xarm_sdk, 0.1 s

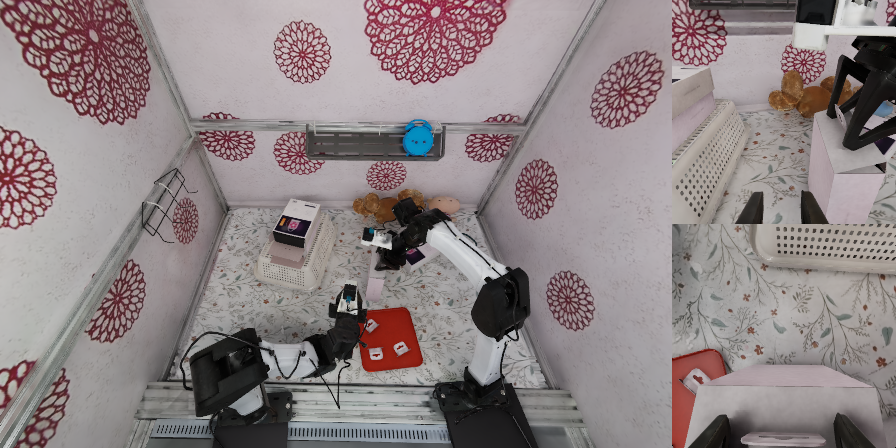R 363 -76 185, 8 51 -86, 98 -22 -4, 62. L 261 23 199, 97 -22 -6, -23 -97 -1, 23. Camera -119 87 937, 65 -3 -76, -5 -100 0
right.set_servo_cartesian([362.6, -76.5, 185.4, -177.5, -30.8, 76.1])
right.set_gripper_position(571)
left.set_servo_cartesian([261.4, 23.4, 199.1, -166.8, -86.3, -26.2])
left.set_gripper_position(215)

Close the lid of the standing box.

right.set_servo_cartesian([364.5, -80.4, 181.0, -178.5, -30.9, 76.3])
right.set_gripper_position(569)
left.set_servo_cartesian([261.5, 23.5, 199.0, -163.8, -86.2, -29.2])
left.set_gripper_position(219)
